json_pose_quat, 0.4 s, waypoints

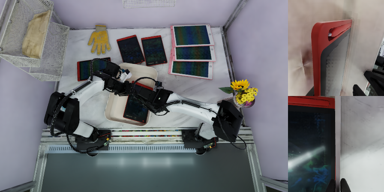R 170 -33 82, 23 10 -97, -20 -97 -15, 5. L 234 77 80, -13 -70 -71, -8 -70 71, 42. Camera -45 4 911, 30 1 -95, -1 -100 -1
{"right": {"position": [0.170, -0.033, 0.082], "rotation": [0.064, -0.986, 0.107, -0.108], "gripper": 0.005}, "left": {"position": [0.234, 0.077, 0.080], "rotation": [0.380, 0.922, -0.062, -0.043], "gripper": 0.042}}

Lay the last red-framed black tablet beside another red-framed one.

{"right": {"position": [0.175, -0.037, 0.067], "rotation": [0.052, -0.985, 0.124, -0.106], "gripper": 0.001}, "left": {"position": [0.224, 0.054, 0.100], "rotation": [0.435, 0.896, -0.076, -0.047], "gripper": 0.041}}
